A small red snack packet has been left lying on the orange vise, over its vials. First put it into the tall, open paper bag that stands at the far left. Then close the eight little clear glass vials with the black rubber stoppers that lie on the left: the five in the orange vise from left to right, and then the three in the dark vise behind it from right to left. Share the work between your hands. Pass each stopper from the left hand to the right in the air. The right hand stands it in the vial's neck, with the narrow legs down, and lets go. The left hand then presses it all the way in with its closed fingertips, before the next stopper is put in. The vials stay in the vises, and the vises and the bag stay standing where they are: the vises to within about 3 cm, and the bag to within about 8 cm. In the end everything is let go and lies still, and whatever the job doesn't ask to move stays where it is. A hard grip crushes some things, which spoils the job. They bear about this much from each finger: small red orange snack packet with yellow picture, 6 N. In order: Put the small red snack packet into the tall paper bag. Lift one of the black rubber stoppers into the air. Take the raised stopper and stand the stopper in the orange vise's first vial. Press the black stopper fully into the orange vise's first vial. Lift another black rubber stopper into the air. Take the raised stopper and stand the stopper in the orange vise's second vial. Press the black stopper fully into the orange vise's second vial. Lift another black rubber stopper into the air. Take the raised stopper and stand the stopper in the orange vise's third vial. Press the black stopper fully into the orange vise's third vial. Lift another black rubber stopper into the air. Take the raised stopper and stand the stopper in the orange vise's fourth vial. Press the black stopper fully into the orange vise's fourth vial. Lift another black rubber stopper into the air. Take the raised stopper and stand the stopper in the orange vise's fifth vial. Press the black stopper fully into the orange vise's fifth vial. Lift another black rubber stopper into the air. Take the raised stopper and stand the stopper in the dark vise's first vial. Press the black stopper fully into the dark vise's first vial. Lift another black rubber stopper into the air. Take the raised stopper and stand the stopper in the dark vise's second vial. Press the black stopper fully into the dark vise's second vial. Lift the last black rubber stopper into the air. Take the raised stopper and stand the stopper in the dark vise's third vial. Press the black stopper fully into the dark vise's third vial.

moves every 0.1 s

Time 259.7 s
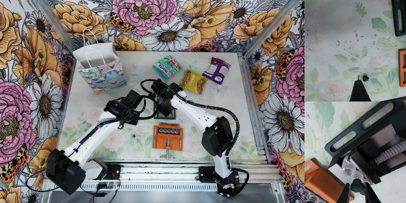C571 R512717312502600498561501579027 L466704299504598517595501470000

R501501500499499500510
R501501500
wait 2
R501493500501500501500
R500485500503500502500
R509473497506500506510
R518462494509500510510
R521457493510500512506
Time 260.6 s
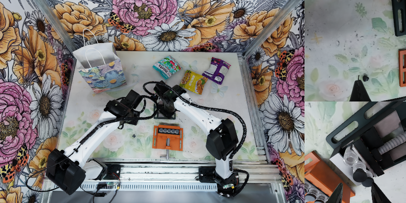C571 R516715309501600498561501580041 L466704299504598517595501470000

R525459499513500515500 L512501503498500500500
R527467500514499517500 L524502506497501500500
R531476496514499517500 L534504510496500501500
R519479500512498514500 L525505506496499501500
R516477503514497515500 L524505505496498501500
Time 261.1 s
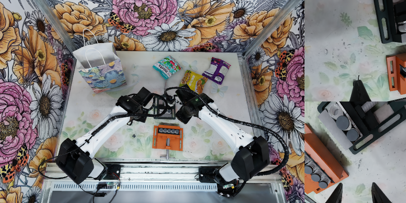C571 R531709304489599507563501578042 L477705302504599515595501468000

R518477503514497516500 L524505505496498501500
R528478495514497517500 L531505508495498501500
R520477500513498515500 L523506504495498501500
R518476501514497515500 L523507502495498502500
R519478500514496515500 L523506502494498502500
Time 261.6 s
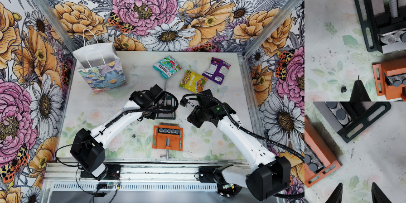C571 R543707301476596516563503577042 L488705306504599512595500468000

R527480494514496516500 L530506506494498502500
R520479498513496513500 L522507503494499502500
R504480502511495510500 L523509501493499503500
R492483506509494507500 L524508501493499504500
R491486505507495505500 L527508504494498503500
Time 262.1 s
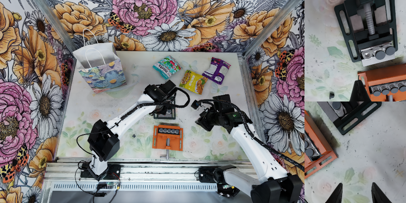C571 R551704299468592522563503578042 L501706311504599509595499469000

R493487504507497504500 L518509500494499503500
R494487504506498504500 L510513496493499504500
R494487504506498504500 L507514497493499504500
R494488504506498504500 L507515499494498504500
R496491503504499503500 L506516499495499503500
